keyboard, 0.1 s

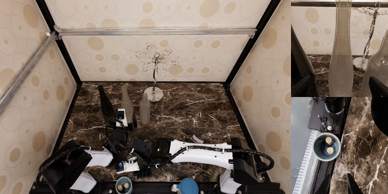R -54 757 189, -48 87 -13, -24 1 97, 28. L -112 705 465, 1 0 100, 100 1 -1, 94. Camera 899, 0 77 63, 100 0 0

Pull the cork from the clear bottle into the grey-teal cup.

R> x1
